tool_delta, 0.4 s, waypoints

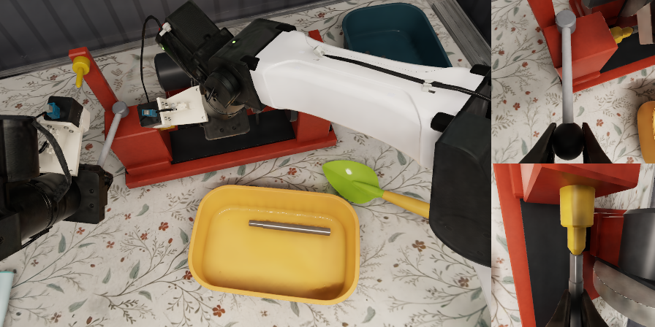R -92 514 376, -27 87 42, -17 -47 87, 12. L -252 480 242, 8 78 62, 99 1 -13, 28. Camera 625, -7 88 47, 100 8 0

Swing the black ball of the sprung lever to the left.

R502501500499501500515 L501496498503501496494
